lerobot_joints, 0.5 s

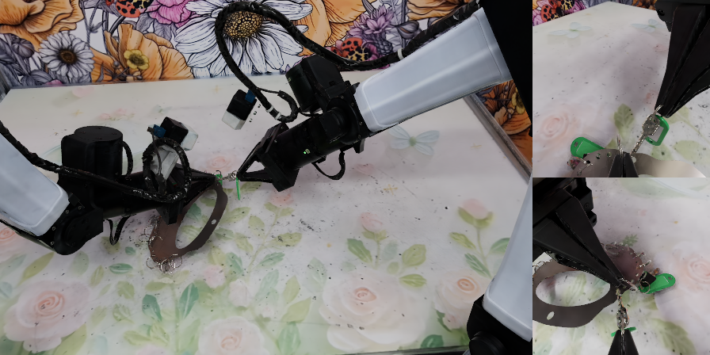R joints 28 101 53 -3 -38 -25, 311 -22 76, 15 77 -62, 94 -31 -16, 1. L joints -28 106 27 56 28 9, 316 43 61, 50 -80 -34, -84 -54 3, 2. Camera -137 -39 512, 71 -3 -71, -6 -100 -2
{"right_j1.pos": 27.7, "right_j2.pos": 101.2, "right_j3.pos": 52.7, "right_j4.pos": -3.0, "right_j5.pos": -37.9, "right_j6.pos": -24.9, "right_grip.pos": 2, "left_j1.pos": -28.4, "left_j2.pos": 105.6, "left_j3.pos": 27.0, "left_j4.pos": 56.4, "left_j5.pos": 28.3, "left_j6.pos": 8.7, "left_grip.pos": 2}

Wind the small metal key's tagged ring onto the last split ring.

{"right_j1.pos": 32.1, "right_j2.pos": 100.4, "right_j3.pos": 46.7, "right_j4.pos": 11.3, "right_j5.pos": -30.3, "right_j6.pos": -14.9, "right_grip.pos": 0, "left_j1.pos": -28.4, "left_j2.pos": 105.6, "left_j3.pos": 27.0, "left_j4.pos": 56.4, "left_j5.pos": 28.3, "left_j6.pos": 8.7, "left_grip.pos": 0}
